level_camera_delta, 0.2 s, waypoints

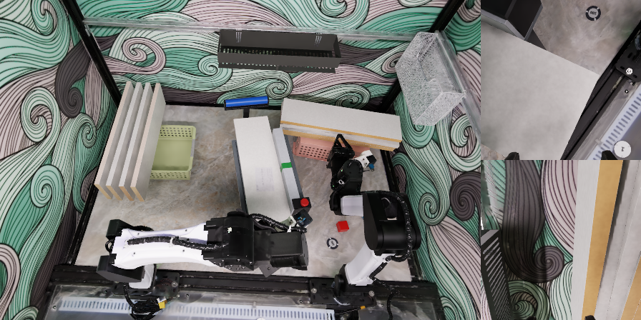R 355 814 572, 11 1 99, 0 100 -1, 29. L 94 684 180, 38 87 32, 56 6 -83, 50. Camera 1000, 2 86 51, 100 -2 0

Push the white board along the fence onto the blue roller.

R500500500500500500501 L492512501501500507501
